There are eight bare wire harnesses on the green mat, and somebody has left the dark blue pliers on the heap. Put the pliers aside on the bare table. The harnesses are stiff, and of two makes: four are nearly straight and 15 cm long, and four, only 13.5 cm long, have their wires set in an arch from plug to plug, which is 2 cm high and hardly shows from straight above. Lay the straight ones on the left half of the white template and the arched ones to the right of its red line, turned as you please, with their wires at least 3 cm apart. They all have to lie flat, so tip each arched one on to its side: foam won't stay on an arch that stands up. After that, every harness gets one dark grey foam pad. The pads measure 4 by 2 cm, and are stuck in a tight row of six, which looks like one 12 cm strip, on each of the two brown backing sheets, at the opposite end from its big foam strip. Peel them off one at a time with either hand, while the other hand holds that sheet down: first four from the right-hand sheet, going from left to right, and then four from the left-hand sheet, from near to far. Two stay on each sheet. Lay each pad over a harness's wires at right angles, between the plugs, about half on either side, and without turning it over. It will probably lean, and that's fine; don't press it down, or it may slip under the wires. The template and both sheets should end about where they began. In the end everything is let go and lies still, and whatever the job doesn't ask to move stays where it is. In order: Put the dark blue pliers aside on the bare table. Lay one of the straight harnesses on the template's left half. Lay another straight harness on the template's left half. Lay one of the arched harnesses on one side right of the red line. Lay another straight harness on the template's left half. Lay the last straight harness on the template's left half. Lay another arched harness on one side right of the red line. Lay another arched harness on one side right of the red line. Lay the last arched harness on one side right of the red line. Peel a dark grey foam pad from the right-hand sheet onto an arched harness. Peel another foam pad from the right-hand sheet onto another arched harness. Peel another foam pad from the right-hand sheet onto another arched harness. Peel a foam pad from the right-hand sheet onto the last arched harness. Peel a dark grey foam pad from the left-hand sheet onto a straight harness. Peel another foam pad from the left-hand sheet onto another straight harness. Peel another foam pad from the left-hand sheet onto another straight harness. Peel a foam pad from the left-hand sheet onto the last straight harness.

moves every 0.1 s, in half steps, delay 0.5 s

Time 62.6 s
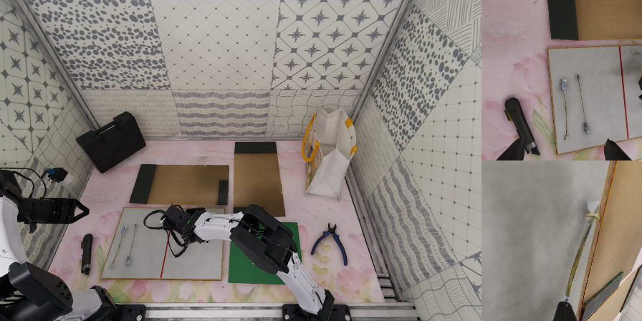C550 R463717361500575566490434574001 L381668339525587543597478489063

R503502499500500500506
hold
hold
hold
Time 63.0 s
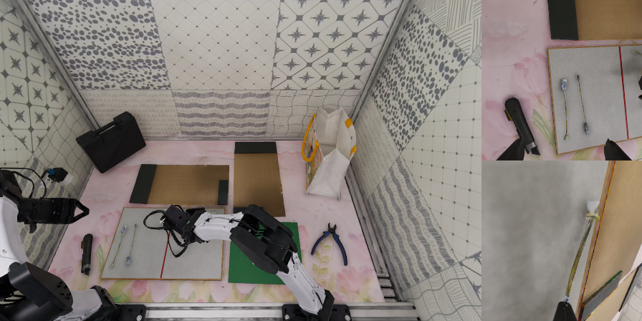C550 R463717361500574567490434574003 L381668339525587543597478489063

hold
R501500485
R501498471
R504472464
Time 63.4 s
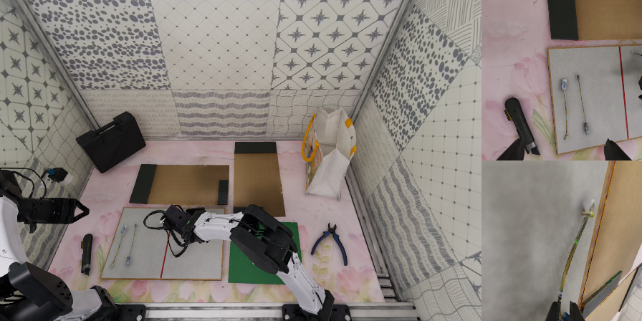C550 R463717361500574567490434574010 L381668339525587543597478489063

R509440464
R539408470497508505500
R566384479496516507500
R579400485490530511500
R580432486485542513500
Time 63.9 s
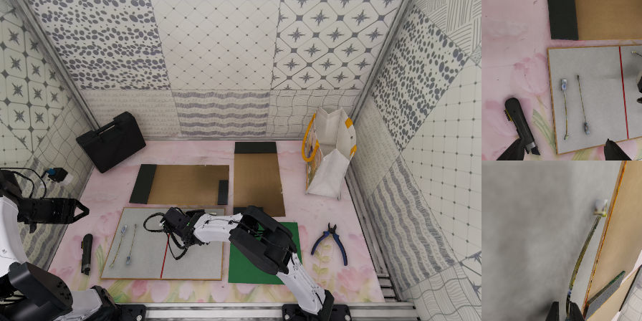C550 R463718358501574567487434574009 L381668339525587543597478489063

R578472487480550513500
R573488487477554515500
R565484486479554521500
R559480485480556526500
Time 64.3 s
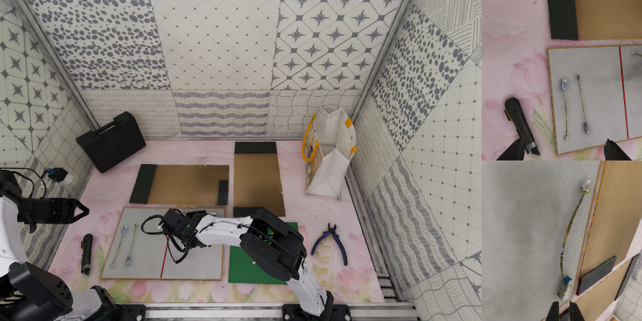C550 R467705354501575566492434575009 L381668339525587543597478489063

R555476483481556529505
R554472482483556530505
R553470484484556532500
R554472482486556533500
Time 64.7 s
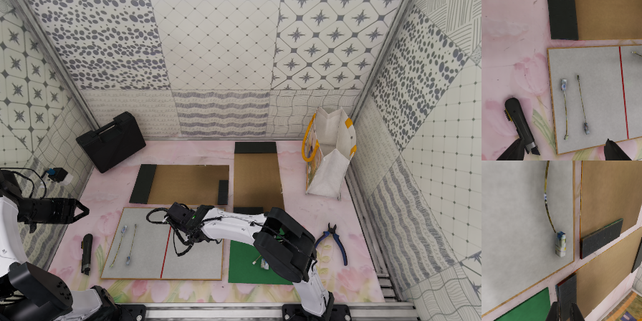C550 R477704353511579560508439579009 L381668339525587543597478489063

R556478481487556531500
R558484477487556531500
R559488476488556530500
R559488476489556530500
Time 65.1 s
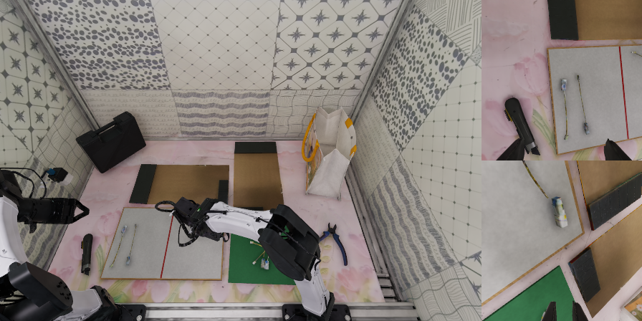C550 R485703351518585549536448577014 L381668339525587543597478489063

R556486477493556532505
R555484478495556533505
R553486479497556534500
R549486482498556535500
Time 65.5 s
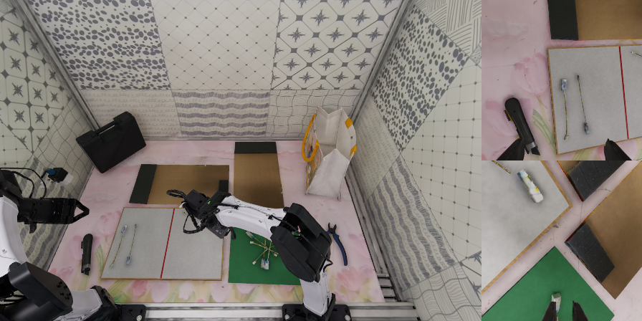C550 R493702350518589541561457567014 L381668339525587543597478489063

R547486486502554537500
R545486486505554536500
R544486488507554535500
R543486490509554536500
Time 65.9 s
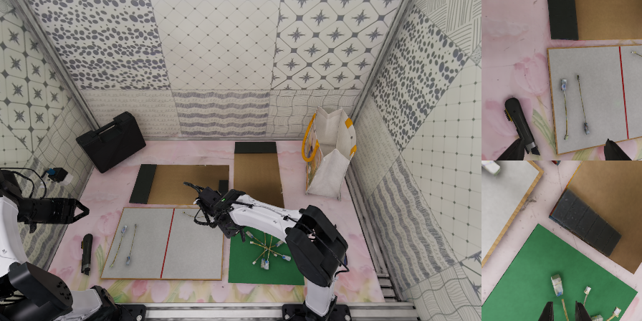C550 R502702347517592535580467549018 L381668339525587543597478489063

R545488491512554535505
R545488491513554533505
R538488492513548529500
R531490495512544526500
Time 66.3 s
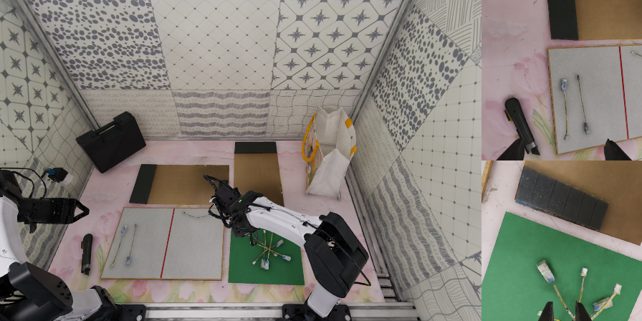C550 R511701344514593533593477527018 L381668339525587543597478489063

R529496496510538521500
R529500496509536518500
R526506497505530512500
R521508497503524508500
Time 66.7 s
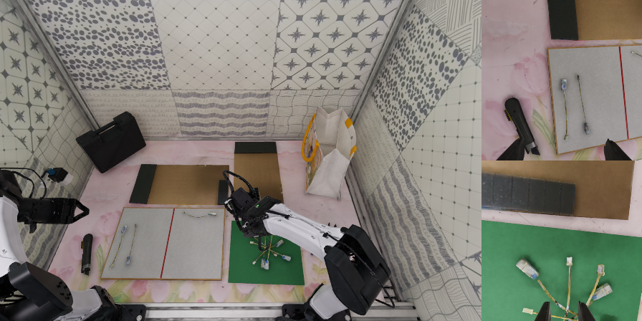C550 R518701342511593536599487503022 L381668339525587543597478489063

R518506500502520505500
R515508501501516503500
R515510501499514502500
R515510501500512500500
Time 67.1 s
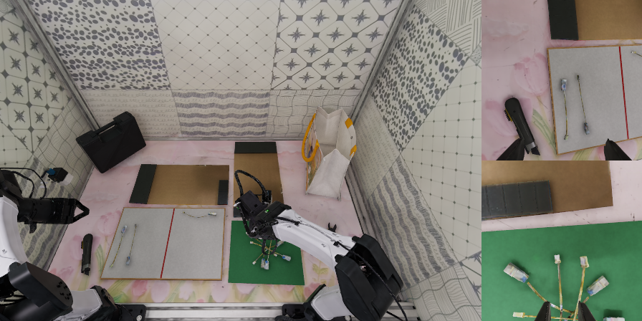C550 R523702341511592537599493487022 L381668339525587543597478489063

R514514498496510498500
R513516497495508497500
R512512499496508498500
R511508501498508499500
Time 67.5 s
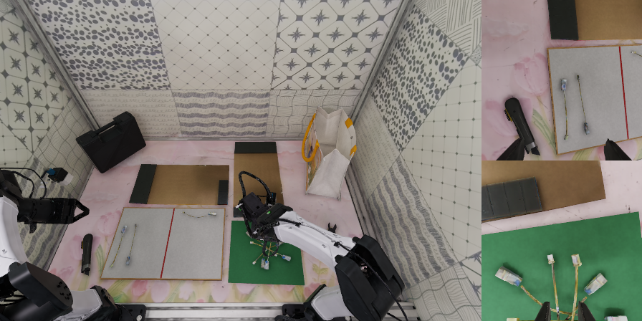C550 R524704341512593536598495482022 L381668339525587543597478489063

R511502501500508500500
R511502501500508500500
R511502501500508500500
R511502501500508500500
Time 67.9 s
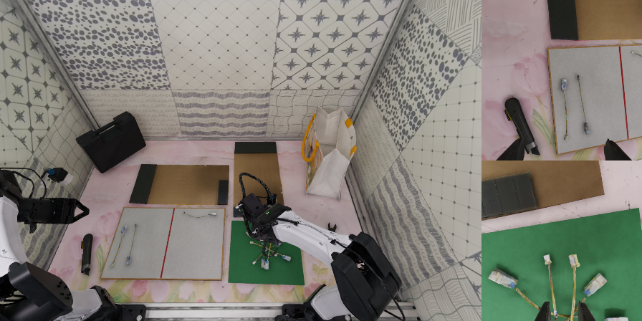C550 R524706340513593534598493481022 L381668339525587543597478489063

R509502500
R507500499
R505500498
hold
hold
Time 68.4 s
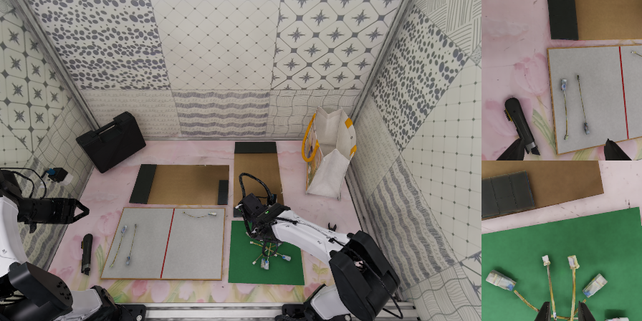C550 R525706340514593534598493480022 L381668339525587543597478489063

hold
hold
R504512497494502495500
R509528496489504490500
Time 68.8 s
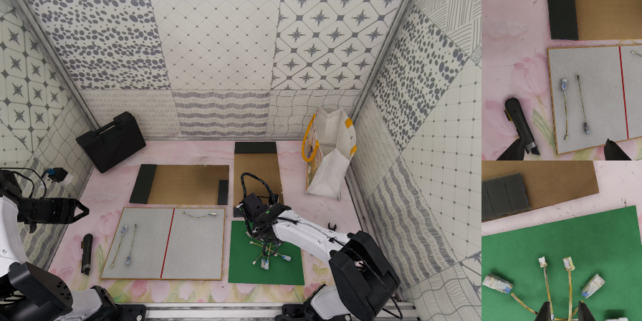C550 R525707340515593533597493477022 L381668339525587543597478489063

R510536494486504488500
R508532493487502489500
R505524494488502492500
R505522494490500493500
R504516497492500494478
R500506500496500498478
R497500501498500499493
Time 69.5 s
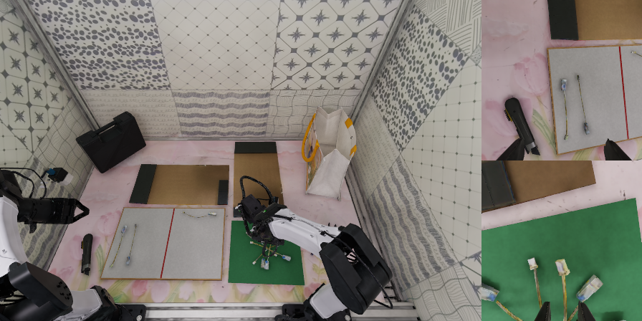C550 R527712339520594527596486476022 L381668339525587543597478489063

hold
hold
hold
R496478503506500505500
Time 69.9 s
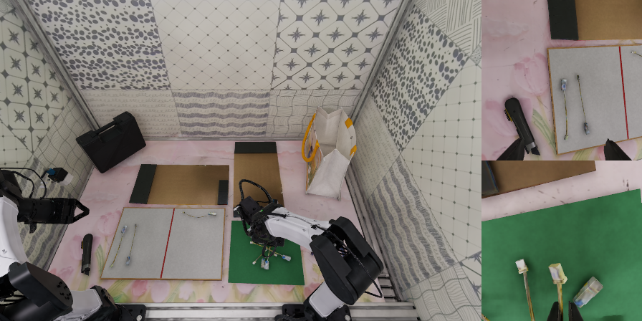C550 R528715338523594523596482476001 L381668339525587543597478489063

R496460504514500512500
R496438504522500520500
R496424503529500523500
R502422496530500526500
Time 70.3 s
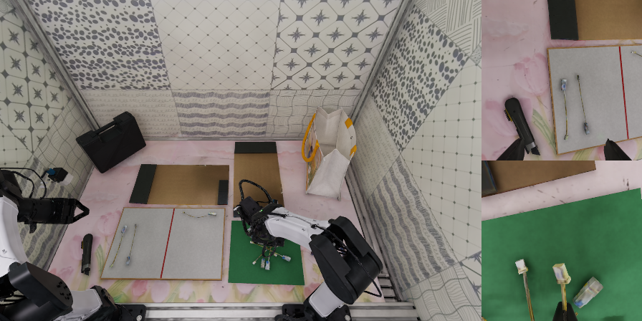C550 R528715338523594523596482476001 L381668339525587543597478489063

R504426491529498523500
R504452493519498516500
R501478494509498509500
R501500494
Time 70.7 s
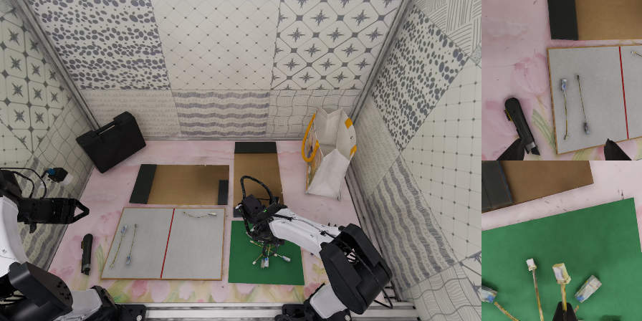C550 R527707340516593533597492475001 L381668339525587543597478489063

R501506494
R501506494
R501506494
R500504496
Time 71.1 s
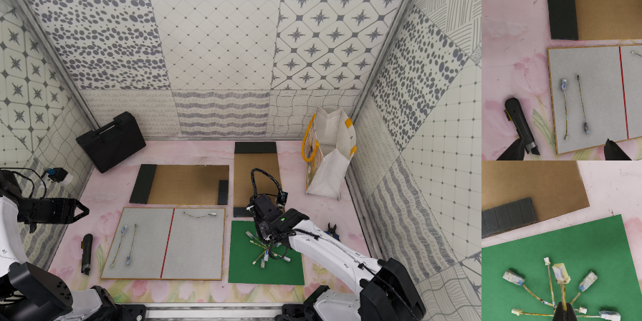C550 R527696340506589545597506475001 L381668339525587543597478489063

hold
R496496500
R496496500
R497498501
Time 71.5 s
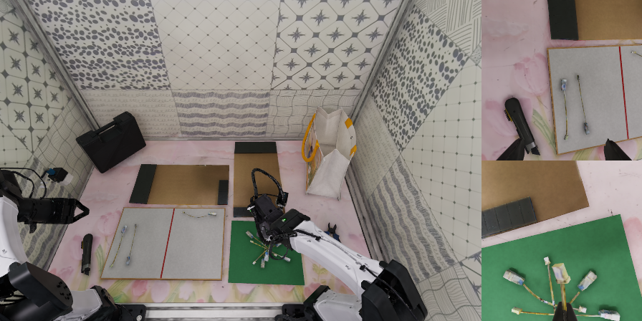C550 R528697339507589544597505475001 L381668339525587543597478489063

hold
hold
R496500503
R496498503
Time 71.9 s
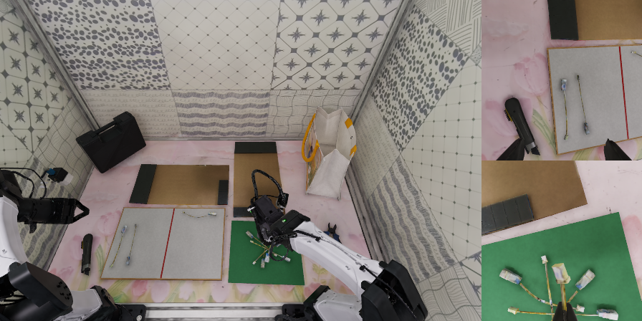C550 R528697339507589544597505475001 L381668339525587543597478489063

hold
hold
hold
R470502503498496504500
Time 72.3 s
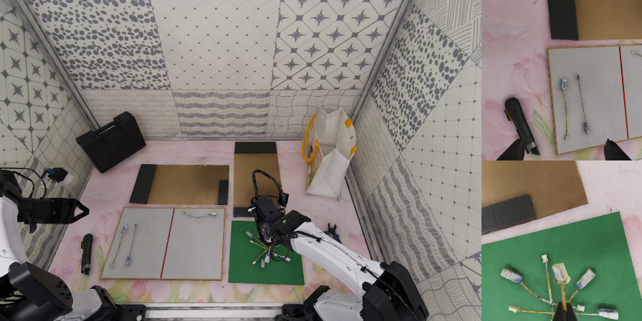C550 R528698339506590544597506475001 L381668339525587543597478489063

R441504502497492510500
R416504503495488515500
R402500505496488521500
R398496507497490523500
R396498507495490524500
R395500504495490524500
R395500504495490524500
R394500501495490524500
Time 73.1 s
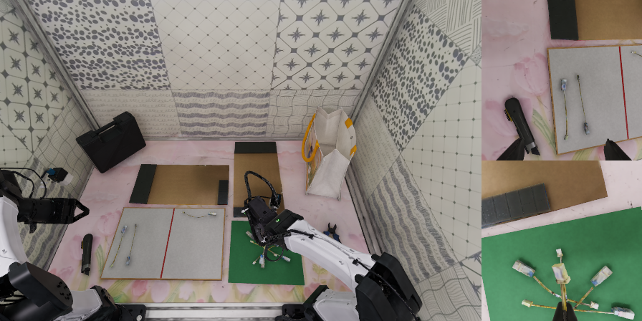C550 R519699339500591542598508481001 L381668339525587543597478489063

R394498503493490523500
R392498502492490525500
R392498502492490525500
R394500498492490525500
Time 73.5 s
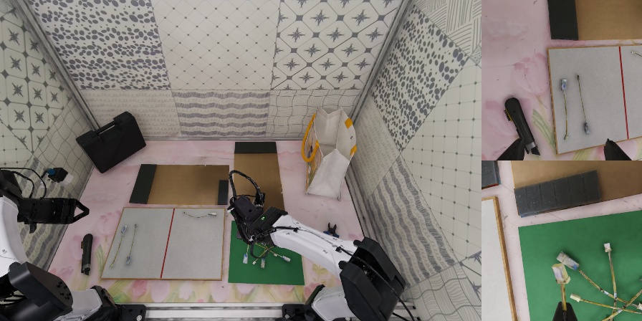C550 R507700339490592539598516487001 L381668339525587543597478489063

R392502498492490525500
R392500498492490525500
R389500499490490524500
R389500499490490524500
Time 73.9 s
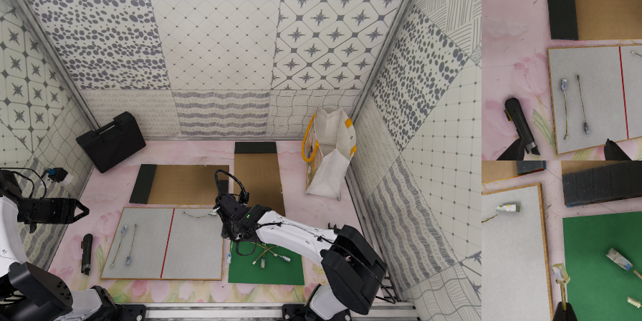C550 R491701340478591534596526493001 L381668339525587543597478489063

R390500497490490524500
R392502493490490524500
R392502493490490524500
R390500492490490524500
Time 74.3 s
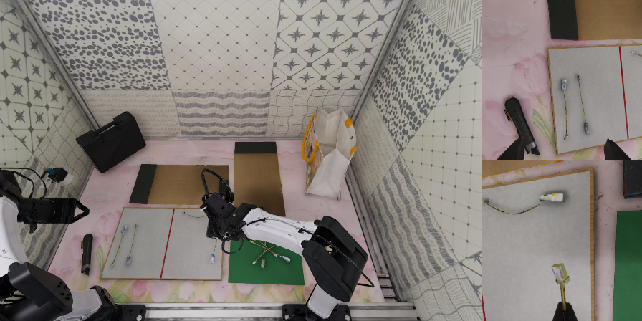C550 R477703340467590529594535497001 L381668339525587543597478489063

R389500494488490523500
R390500492488488523500
R390502492488488523500
R394506490487490522500
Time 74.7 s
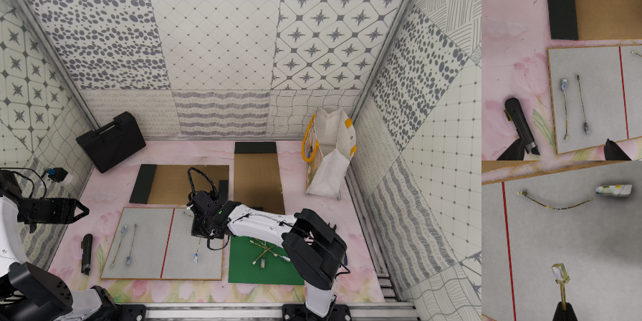C550 R463704340457587523590544500001 L381668339525587543597478489063

R393506487487490522500
R393506487487490522500
R391504486487490522500
R393510487486490520500
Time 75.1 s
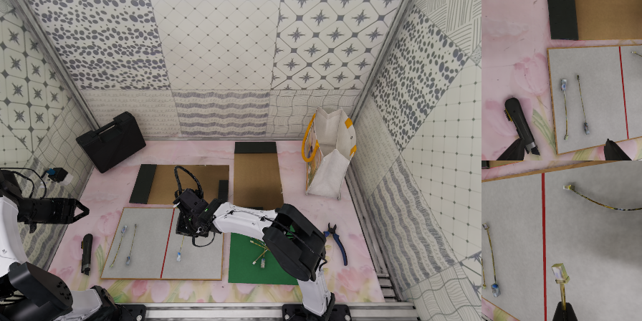C550 R448704342448583518585553503001 L381668339525587543597478489063

R400514486487490518500
R425514485488492514500
R443526485489494508500
R453532488489496504500
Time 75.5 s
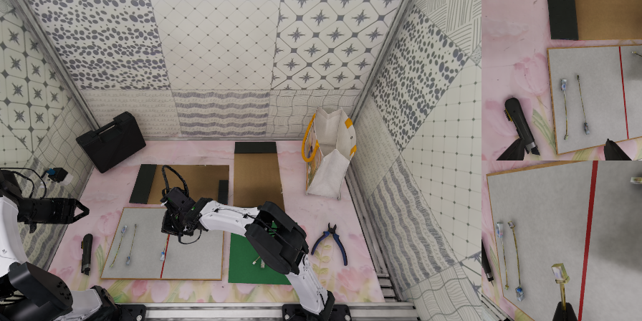C550 R434706342440579511580560504001 L381668339525587543597478489063

R453534490490496502500
R462534486491496500500
R474536480490498497500
R481534479491498496500
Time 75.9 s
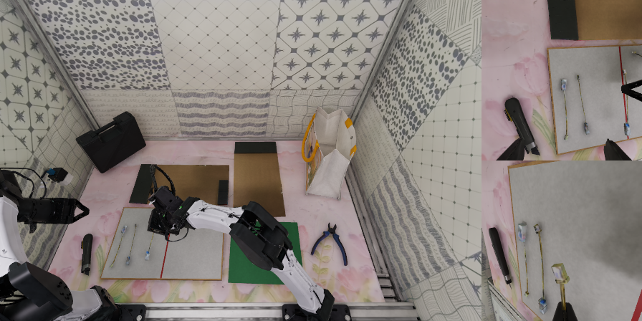C550 R423708342434575506576565504001 L381668339525587543597478489063

R483534480491498496500
R485534481491498496500
R487536480491498496500
R490536479491498496500
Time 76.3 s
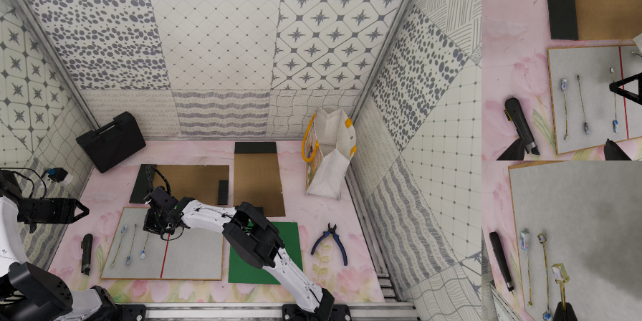C550 R419711344433574505575567503001 L381668339525587543597478489063

R490534479493498496500
R489528481493498496500
R489522481495498497500
R487520480495498497500
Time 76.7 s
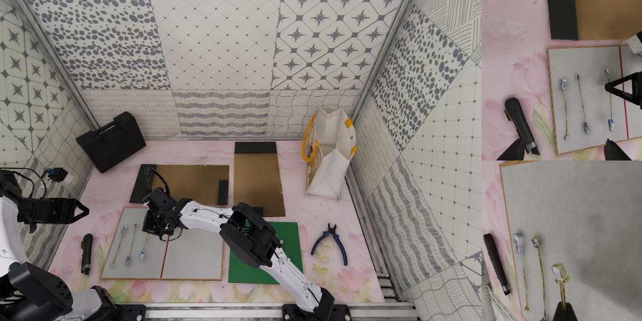C550 R418714344434575504575566502001 L381668339525587543597478489063

R489518481495498497500
R489518481495498497500
R491518482495498497500
R496512489
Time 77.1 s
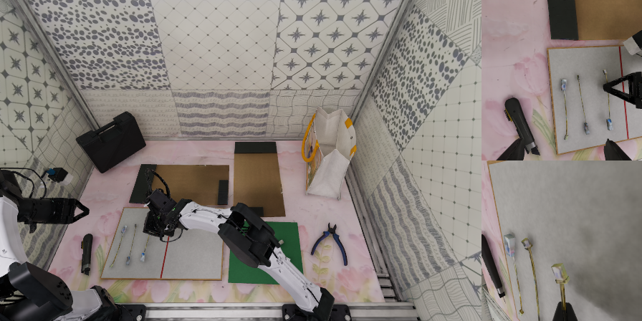C550 R418716344435576503576565501001 L381668339525587543597478489063

R498504495
hold
R498496504
R499496502
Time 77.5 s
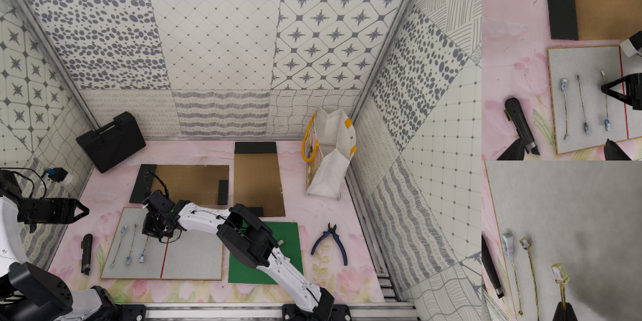C550 R417717342436577502577564501001 L381668339525587543597478489063

hold
hold
hold
R501500503500500500514
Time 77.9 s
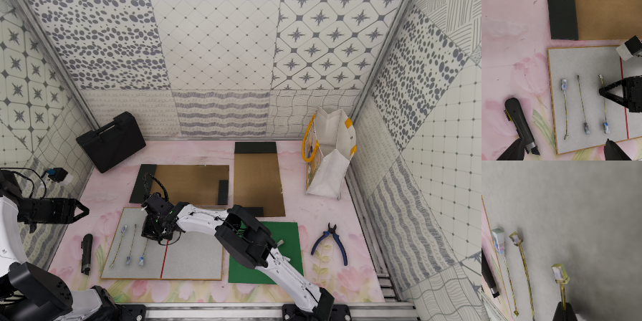C550 R416718341436577500577564500001 L381668339525587543597478489063

R501500503500500500510
R502500501500500500506
hold
hold
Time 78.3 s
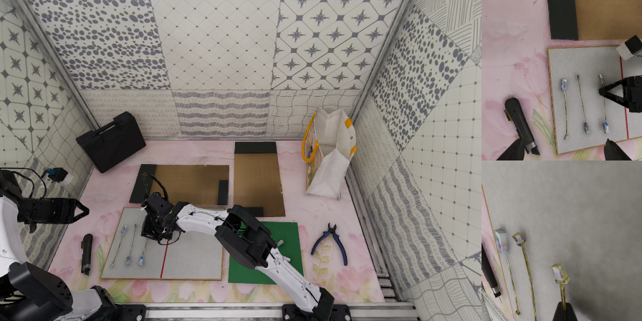C550 R416718341436577500577564501001 L381668339525587543597478489063

hold
hold
R514494503
R528490503
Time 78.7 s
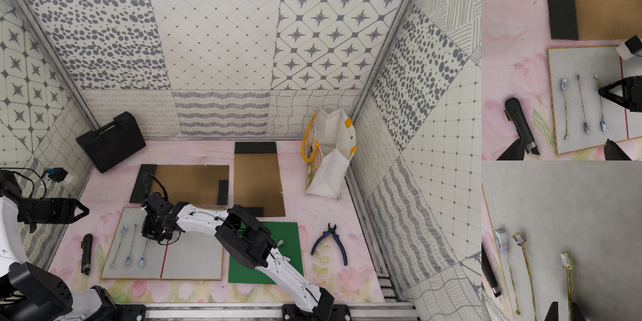C550 R416718341436577500577564501010 L381668339525587543597478489063

R540464500
R547434499
R565406503
R577380507505496503500
R587392505509488500500
R589418500511480496500
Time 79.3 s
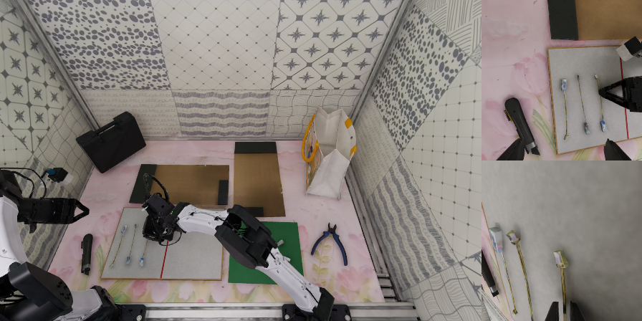C550 R418719340436577499577564500010 L381668339525587543597478489063

R594460491512472490500
R600490483511466483500
R602498479513462482500
R601490481515460483500
